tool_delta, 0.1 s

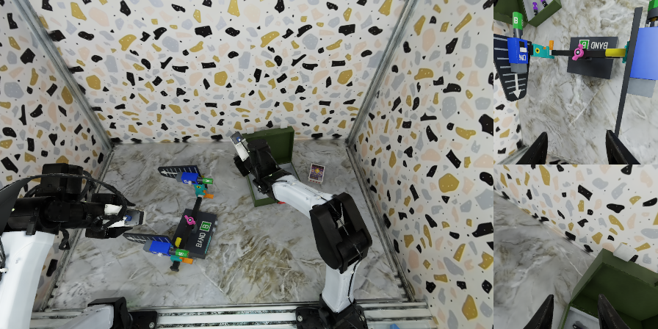R -15 668 616, -38 38 84, 81 -30 50, 43. L -312 596 321, 38 82 42, -5 47 -88, 53. Camera 884, 0 77 64, 100 0 0

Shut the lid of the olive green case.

R502529515493494518501 L500500500500500500499
